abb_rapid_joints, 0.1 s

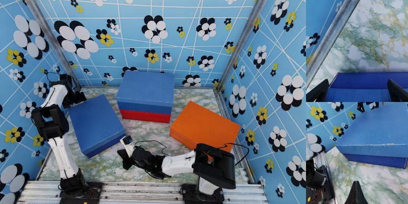R joints 74 92 35 37 8 26, 148 112 144, 40 86 -32, 78 -51 -37, 0. L joints 17 129 117 -59 -4 -16, 489 465 111, 27 16 -95, 55 -84 1, 93. Camera -120 -68 873, 64 2 -77, 2 -100 -1
T_ROB_R: MoveAbsJ [73.7,91.5,35.3,37.0,8.4,25.9], vmax, fine, tool0;
T_ROB_R: g_MoveTo 0.0;
T_ROB_L: MoveAbsJ [17.0,128.6,116.6,-59.2,-4.2,-16.1], vmax, fine, tool0;
T_ROB_L: g_MoveTo 93.0;

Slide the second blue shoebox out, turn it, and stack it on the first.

T_ROB_L: MoveAbsJ [18.1,120.3,99.4,-58.3,-4.2,-23.4], vmax, fine, tool0;
T_ROB_L: g_MoveTo 93.1;
